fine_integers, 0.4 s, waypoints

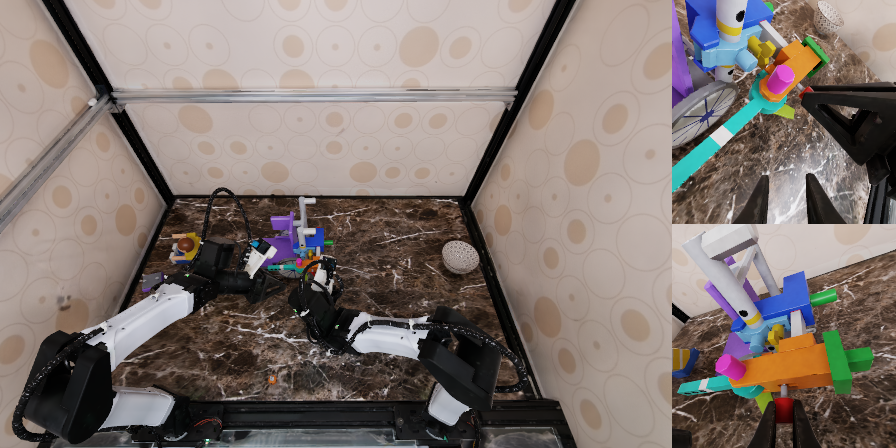R 314 -4 149, 91 17 -38, 3 -94 -35, 13. L 290 85 153, 26 -78 -57, -70 -55 44, 27. Camera -109 -58 888, 64 -1 -77, 0 -100 1
31403,-368,14946,-23646,2414,-15229,1307,29047,8519,15300,21416,-7587,7360,2665

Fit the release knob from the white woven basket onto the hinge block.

31685,-297,15049,-23613,2476,-15237,658,29047,8518,15300,21407,-7592,7364,2668
